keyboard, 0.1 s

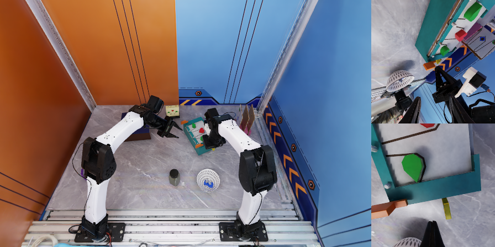R 133 769 504, -5 98 17, 97 0 26, 0. L -37 694 535, 76 65 1, 46 -55 70, 37. Camera 879, 0 76 65, 100 0 0

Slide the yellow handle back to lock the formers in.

R> f4 w1
